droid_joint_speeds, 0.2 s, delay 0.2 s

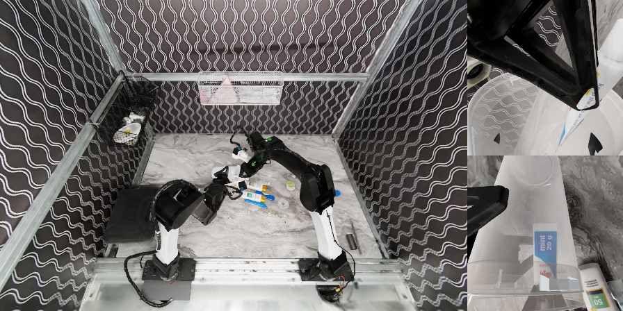R joints 31 129 115 -63 -30 -12, 377 17 105, -9 53 -84, 69 -57 -44, 11. L joints -36 111 31 72 -15 60, 390 75 98, 92 -35 -15, -29 -38 -88, 76. Camera -126 58 886, 63 0 -78, 0 -100 0

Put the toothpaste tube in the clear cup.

[0.00, 0.01, 0.01, 0.00, -0.01, 0.00, 0.94, 0.01, 0.00, 0.00, -0.01, -0.01, 0.00, 0.26]
